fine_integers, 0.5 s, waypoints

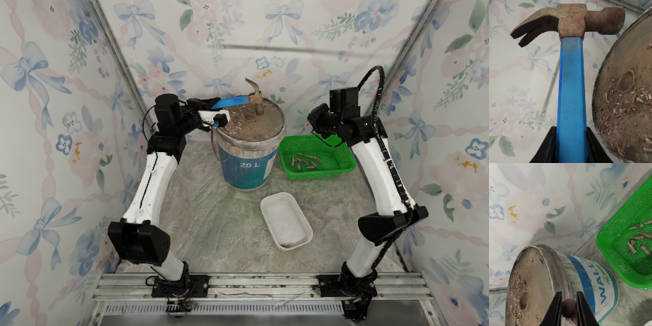R 468 -173 413, 82 17 -54, -34 -61 -71, 14. L 461 163 479, 74 -67 -2, -20 -19 -96, 25. Camera -119 78 884, 63 -1 -78, 0 -100 1
46817,-17315,41335,-21690,9318,-10586,1389,46077,16274,47862,-10673,17014,-18883,2461

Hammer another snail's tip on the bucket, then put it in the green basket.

49797,-22327,35335,-24676,7512,-11208,0,46084,16273,47843,-10602,17050,-18914,0
